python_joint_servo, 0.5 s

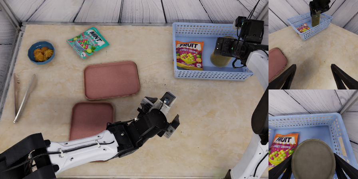R joints -7 120 92 -21 -1 0, 550 -383 111, 65 -8 -76, -13 -99 0, 85. L joints -63 101 57 11 -19 -12, 267 -101 135, 65 -56 -52, -66 -75 -1, 86. Camera 6 12 856, 42 -1 -91, 0 -100 1
right.servo_j([-0.128, 2.099, 1.601, -0.366, -0.017, -0.006])
right.gripper.move(0.085)
left.servo_j([-1.108, 1.760, 0.989, 0.184, -0.327, -0.214])
left.gripper.move(0.086)

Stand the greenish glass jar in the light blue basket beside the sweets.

right.servo_j([-0.125, 1.898, 1.541, -0.511, -0.010, -0.006])
right.gripper.move(0.086)
